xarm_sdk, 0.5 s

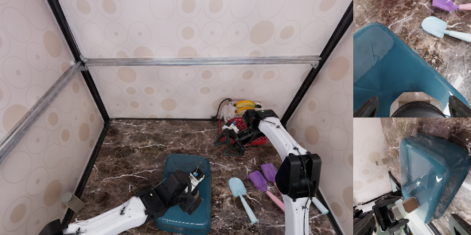R 406 -110 183, -16 81 -56, -1 -57 -82, 88. L 227 25 142, 44 -55 -71, -77 -63 1, 81. Camera -50 65 847, 70 4 -72, 3 -100 -2
right.set_servo_cartesian([405.6, -110.0, 182.7, -124.1, 5.9, 7.5])
right.set_gripper_position(844)
left.set_servo_cartesian([226.9, 24.6, 142.3, 179.1, -44.5, -50.1])
left.set_gripper_position(784)

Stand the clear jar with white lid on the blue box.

right.set_servo_cartesian([405.5, -110.0, 182.8, -124.1, 5.9, 7.5])
right.set_gripper_position(850)
left.set_servo_cartesian([213.5, 45.1, 162.3, 180.0, -44.4, -50.2])
left.set_gripper_position(793)
